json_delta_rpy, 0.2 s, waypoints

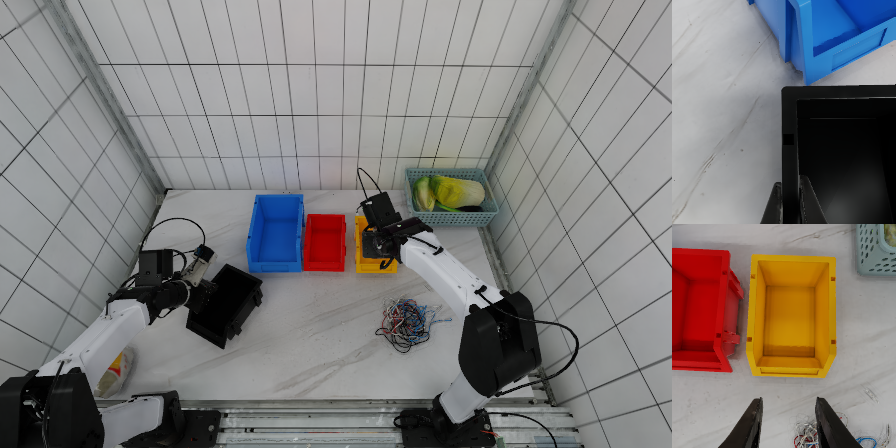R 388 -171 168, 53 -1 -85, 1 -100 1, 40. L 303 266 102, 55 -29 -78, -46 -89 1, 10. Camera -112 -56 878, 63 0 -78, 0 -100 0

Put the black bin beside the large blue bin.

{"right": {"grip": 0.42}, "left": {"position": {"x": 6.3, "y": 27.6, "z": -0.1}, "rotation": {"roll": -0.2, "pitch": 0.0, "yaw": -0.3}, "grip": 0.00}}
